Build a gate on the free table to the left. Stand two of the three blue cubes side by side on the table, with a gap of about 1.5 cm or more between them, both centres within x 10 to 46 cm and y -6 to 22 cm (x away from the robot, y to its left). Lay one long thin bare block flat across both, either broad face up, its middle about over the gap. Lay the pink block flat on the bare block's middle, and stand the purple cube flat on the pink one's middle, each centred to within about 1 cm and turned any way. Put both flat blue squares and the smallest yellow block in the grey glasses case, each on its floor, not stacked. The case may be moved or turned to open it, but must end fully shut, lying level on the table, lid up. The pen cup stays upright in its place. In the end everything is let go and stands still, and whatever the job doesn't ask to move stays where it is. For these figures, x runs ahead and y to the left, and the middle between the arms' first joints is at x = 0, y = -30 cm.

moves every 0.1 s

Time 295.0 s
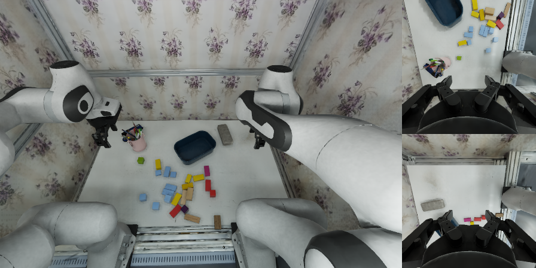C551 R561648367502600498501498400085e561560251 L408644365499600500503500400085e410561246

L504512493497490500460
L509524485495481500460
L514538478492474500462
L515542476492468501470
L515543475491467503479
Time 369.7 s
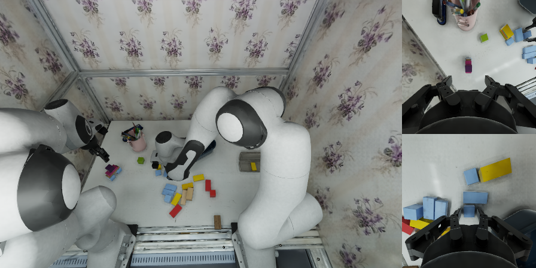C551 R465719362501600500507500600043e535572331 L382677362500600500589500454085e430556271

R498499500500500501460
R499500500500500500460
R500500500500500500469
R500500500500500500473
R500500500500500500473
R500487500500500500473
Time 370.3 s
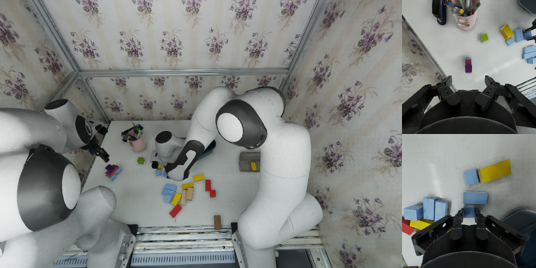C551 R464719362500600500507500600027e536571329 L382677362500600500589500454085e430556271

R500475500
R509458500500502500490
R518451499500503500490
R542464501499511500490
R560480502499520500490
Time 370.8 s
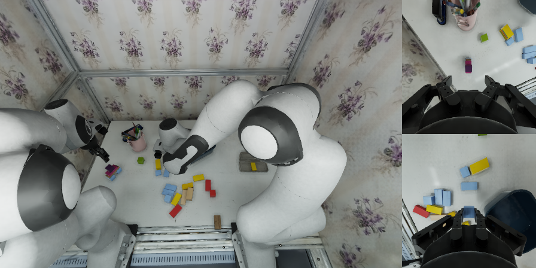C551 R476700363501600500521500598027e544560313 L382677362500600500589500454085e430556271

R569497502499521501490
R566501503500521501490
R563502503500521501490
R564502505501521501490
R566502505501521501490
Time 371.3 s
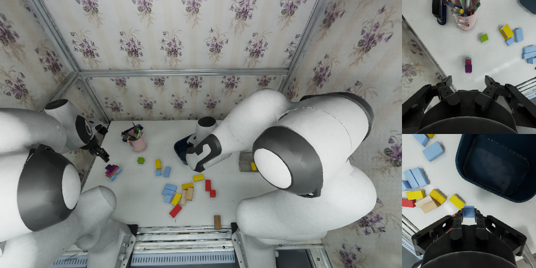C551 R512701366500600500559500581027e549554297 L382677362500600500589500454085e430556271

R565503504501521500490
R564502505500521500490
R565502505500521500490
R565502505500522500490
R566502505501521500490
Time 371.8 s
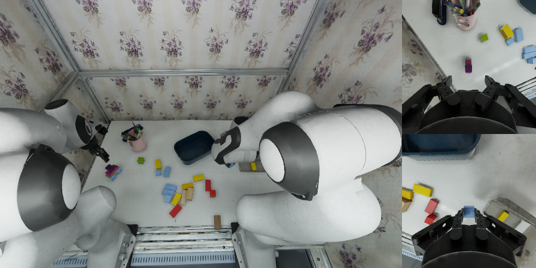C551 R547702368500600500587500549027e554553294 L382677362500600500589500454085e430556271

R565503505501521500490
R566503505500521500490
R563503505500520500490
R562503507500520500490
R552504506500517500490
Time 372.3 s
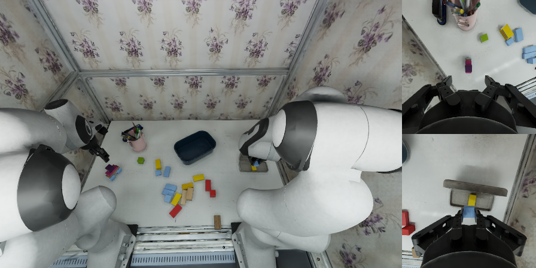C551 R578703371500600500599500514027e561554298 L382677362500600500589500454085e430556271

R543506505500514500490
R525509504500508500490
R515512502500503499490
R505509501
R503503501
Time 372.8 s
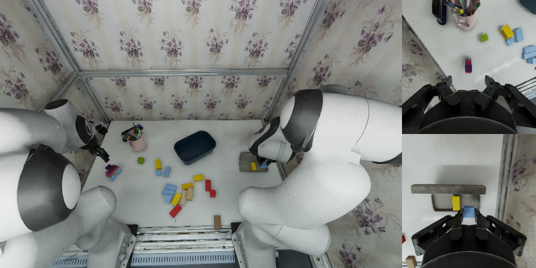C551 R591707372500600500600500500027e568556306 L382677362500600500589500454085e430556271

R501498501
hold
hold
hold
R500507503
R500515506
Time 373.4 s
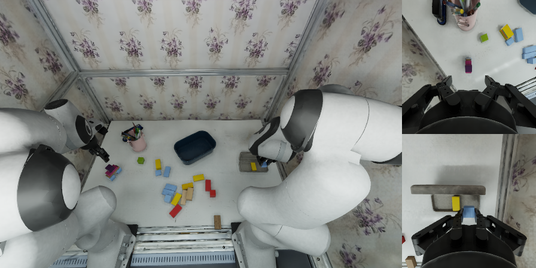C551 R591708373500600500600500501027e569556307 L382677362500600500589500454085e430556271

R501522507
R501523505
R501516503
R500512502
R500508501
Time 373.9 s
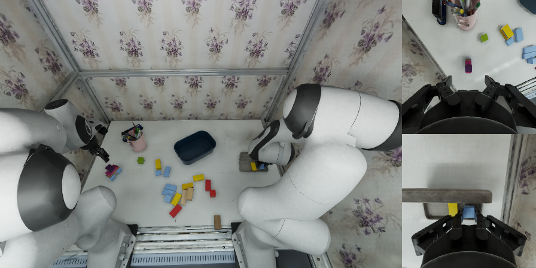C551 R592717374500600500600500501027e575560316 L382677362500600500589500454085e430556271

R500506501
R500503501500500500514
R501501501500500500510
R501501501500500500510
hold
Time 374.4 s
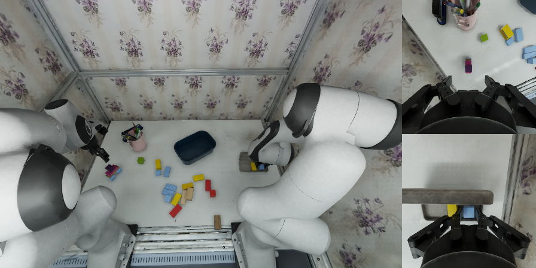C551 R592718374500600500600500500037e575560317 L382677362500600500589500454085e430556271

hold
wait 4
R500485500
R500471500
R484459497500500500505
R467460495500499501505
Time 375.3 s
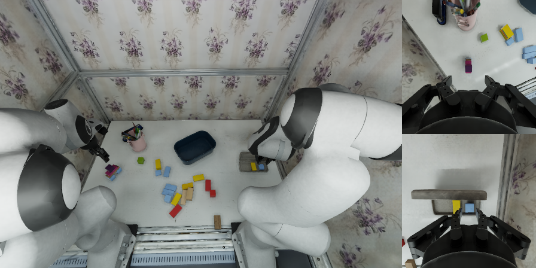C551 R591708375501600500600499501038e570556308 L382677362500600500589500454085e430556271

R445477495500498501500
R437490495500498501500
R434500495500498500500
R436498495500498500500
R438496496500498500500
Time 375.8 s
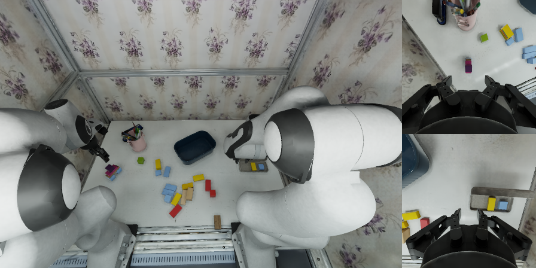C551 R556702372500600500600500507042e556554297 L382677362500600500589500454085e430556271

R436497495500498500500
R436498496500498500500
R436498496500498500500
R437498497499498501500
R437498496499498500500
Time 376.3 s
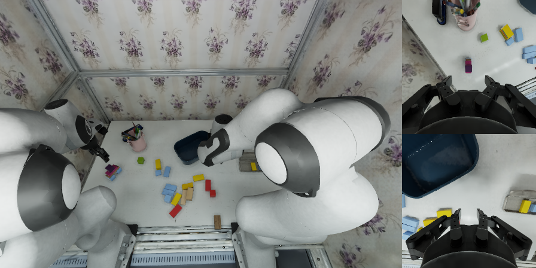C551 R521701370499600500599500512042e551554297 L382677362500600500589500454085e430556271

R438498497499498500500
R437498497500497499500
R438498497
R438498497500498499500
R437498497499497500500
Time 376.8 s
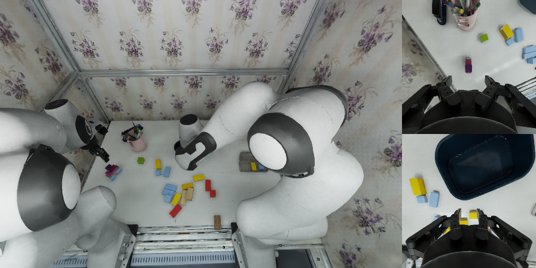C551 R487699368499600500598500518042e547557308 L382677362500600500589500454085e430556271

R437498497499498500500
R437498498500498499500
R438498498500498499500
R440500498500498499500
R442502499500498499500
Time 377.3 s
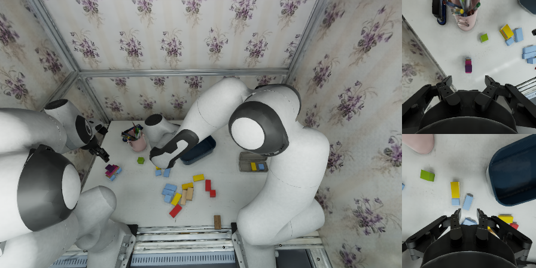C551 R457698366499600500598501522042e540565322 L382677362500600500589500454085e430556271

R455511499
R466519499500499499500
R487522501
R495519502
R500508501
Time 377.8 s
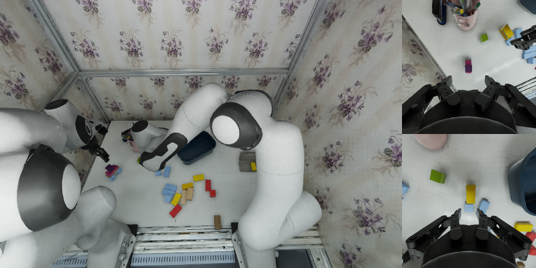C551 R442708365500600500597500524042e530575332 L382677362500600500589500454085e430556271

hold
R499497499
R500498499
hold
hold
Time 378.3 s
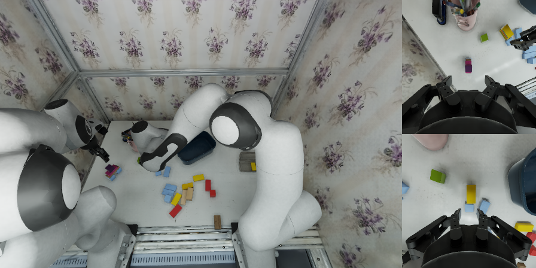C551 R442708365500600500597500524042e530575332 L382677362500600500589500454085e430556271

hold
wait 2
R500510500
R499520500500499501500
R498526501
R498524502
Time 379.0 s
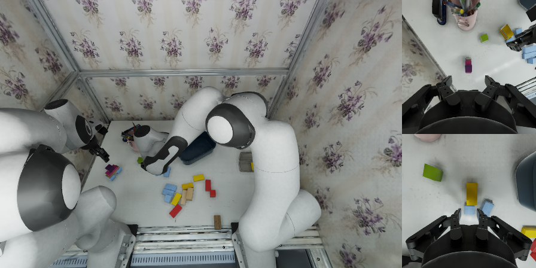C551 R442715364499600499597501524042e528578334 L382677362500600500589500454085e430556271

R499514503
R498509502
R499506502
R499504502
R499502501500500500460
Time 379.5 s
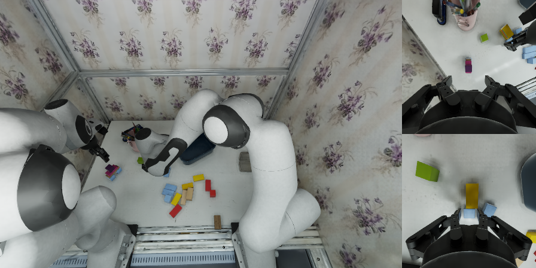C551 R442719365500600500597501524040e526581336 L382677362500600500589500454085e430556271

R499500501500500500460
R499500501500500500461
R499500501500500500470
R500501500500500500472
R499501500500500500472
R499487500500500500472
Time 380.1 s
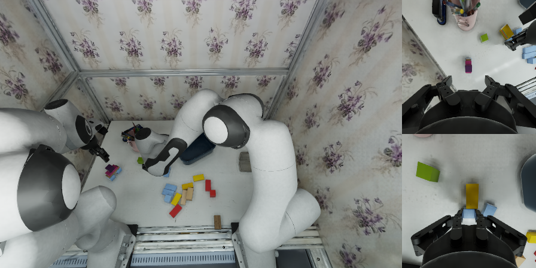C551 R442718365499600500597501524028e527579335 L382677362500600500589500454085e430556271

R499474500
R505454501
R511445500
R536457500500501500490
R558474501499503500490
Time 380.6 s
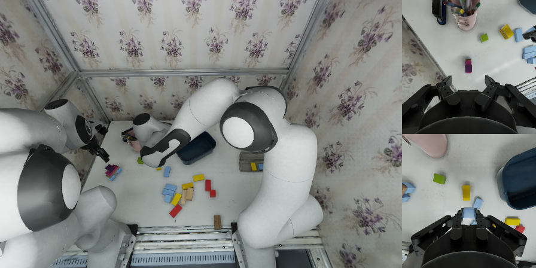C551 R446698366500600501597500523028e535568326 L382677362500600500589500454085e430556271

R573495501499503500490
R569501502500503501490
R565504501500503501490
R566504501500503501490
R568504503500503501490
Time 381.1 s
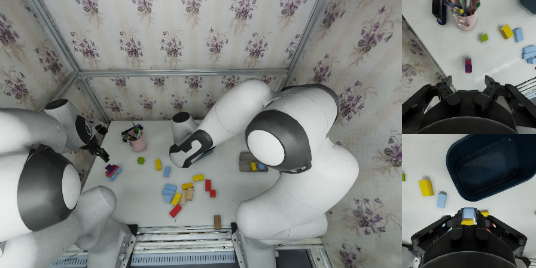C551 R487698368500600499599500516028e547557308 L382677362500600500589500454085e430556271

R567503503501503501490
R567503503501504501490
R568504503501504500490
R568505503500503500490
R567504504500503500490
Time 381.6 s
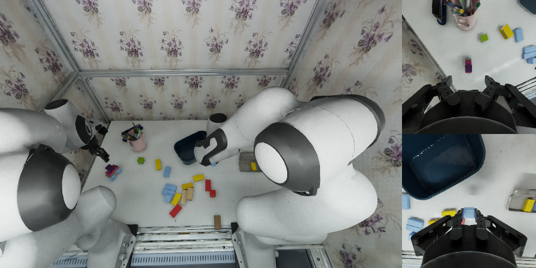C551 R523700370500600499600500509028e551554297 L382677362500600500589500454085e430556271

R567504504501503501490
R568504504501503501490
R567504503501503500490
R565504504500503500490
R554505504500502500490
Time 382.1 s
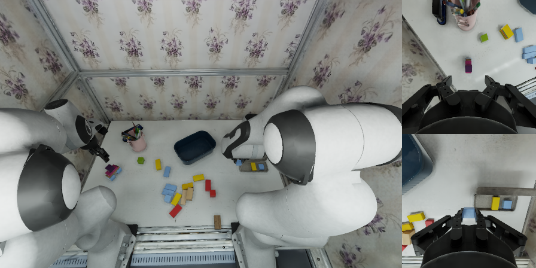C551 R558702373499600500600501502028e557554298 L382677362500600500589500454085e430556271

R545507502500502500490
R528510503
R517512502
R506508501
R502502501
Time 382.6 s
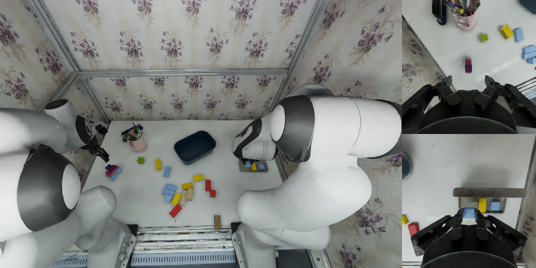C551 R569707374499600500600501501028e562555305 L382677362500600500589500454085e430556271

R500498500
hold
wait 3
R501507502
R501515505501501500490
R501522506
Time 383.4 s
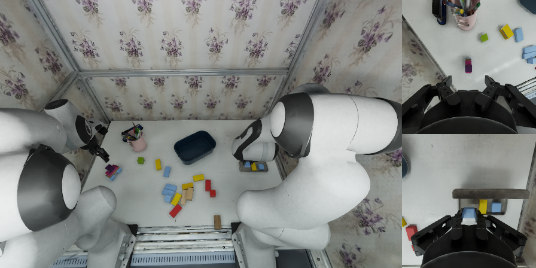C551 R569710374500600500600500500028e564556308 L382677362500600500589500454085e430556271

R501522506
R501516504
R501513502
R500508501
R500506501
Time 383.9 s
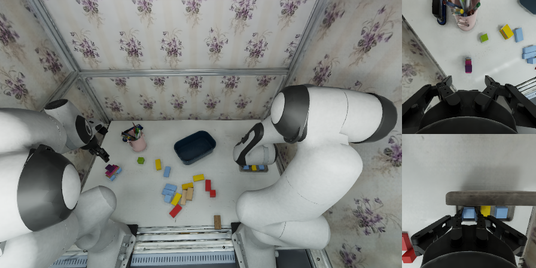C551 R569717375499600500600501500028e568560318 L382677362500600500589500454085e430556271

R500502502500500500514
R501501501500500500510
R501501501500500500510
hold
hold
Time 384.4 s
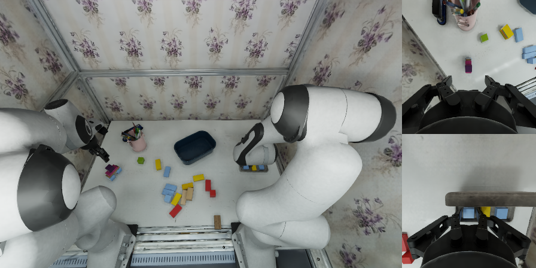C551 R569718375500600500600500500038e567559317 L382677362500600500589500454085e430556271

hold
R500487501
R500473501
R501453499
R500445497
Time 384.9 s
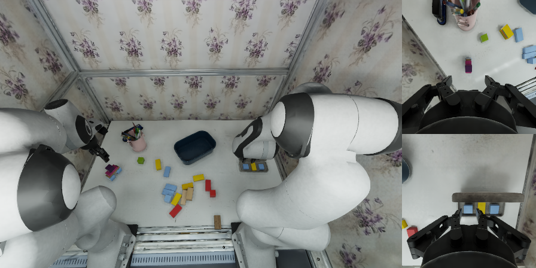C551 R570705376500600501600500500038e563556307 L382677362500600500589500454085e430556271

R508452514
R517462531
R526489545
R528507546
R517525531
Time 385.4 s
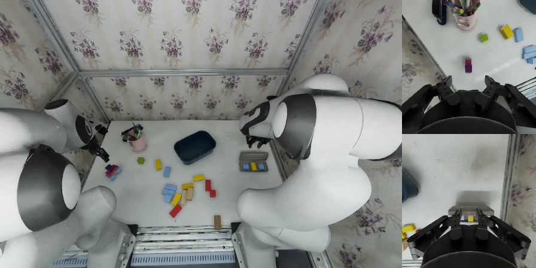C551 R579695394499600500600501500038e564555306 L382677362500600500589500454085e430556271

R508529518
R501524504
R501518501
R501507500
hold
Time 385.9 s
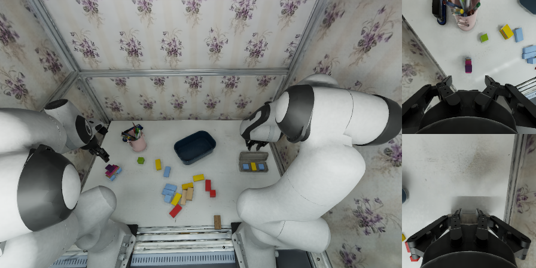C551 R581705396499600500600501500038e570559317 L382677362500600500589500454085e430556271

hold
hold
hold
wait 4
R499500489
R499500478
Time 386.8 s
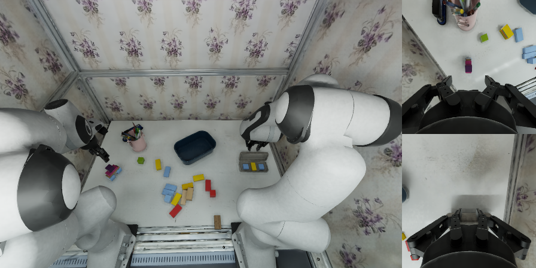C551 R580704394500600500600500500038e569559315 L382677362500600500589500454085e430556271

R500500470
R500500471
R500500471
R499499472
R500490475
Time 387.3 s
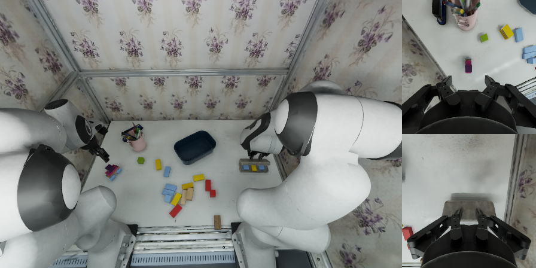C551 R580704380500600500600500500038e565555306 L382677362500600500589500454085e430556271

R500482479
R500477485
R499479488
R499490494
R500498498
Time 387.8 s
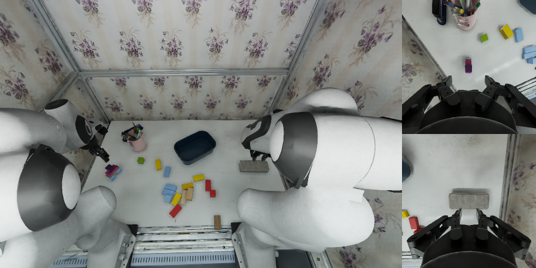C551 R580695372500600500600500500038e558553290 L382677362500600500589500454085e430556271

R500503501
R500502502
R501500502
R500500500
hold
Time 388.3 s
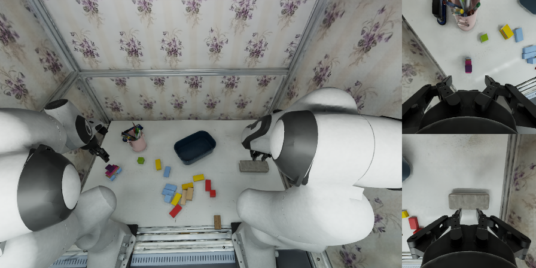C551 R580695372500600500600500500038e558553290 L382677362500600500589500454085e430556271

hold
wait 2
R500489500
R500477500
R500464500499500500540
R499461499499500500540
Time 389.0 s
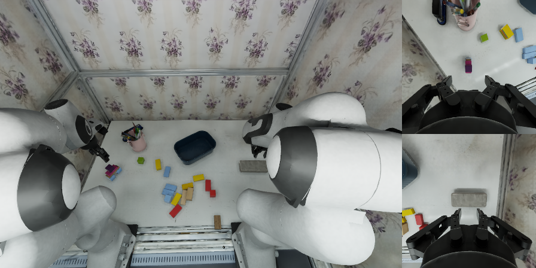C551 R580685372500600500600500500045e555553282 L382677362500600500589500454085e430556271

R500468500500500500540
R500475499500500500536
R500489499499500500527
R500497500499500500518
R501501500500500500510
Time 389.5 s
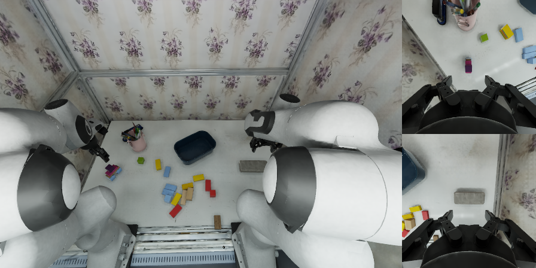C551 R580677372500600500600500500084e552554274 L382677362500600500589500454085e430556271

hold
hold
hold
hold
hold
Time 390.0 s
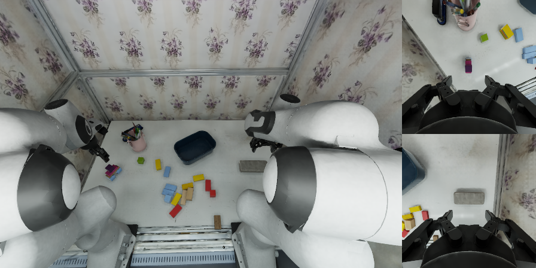C551 R580677372500600500600500500085e552554274 L382677362500600500589500454085e430556271

hold
hold
hold
hold
hold
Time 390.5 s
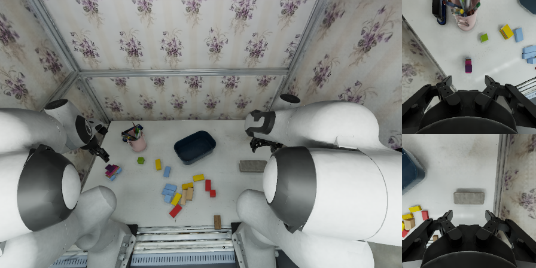C551 R580677372500600500600500500085e552554274 L382677362500600500589500454085e430556271

hold
hold
hold
hold
hold
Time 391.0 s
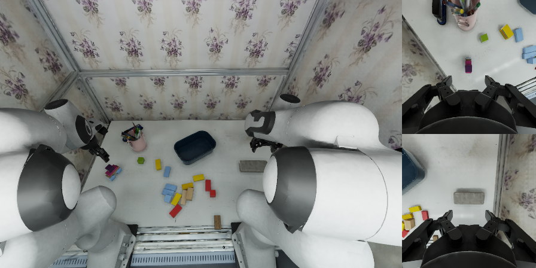C551 R580677372500600500600500500085e552554274 L382677362500600500589500454085e430556271

done
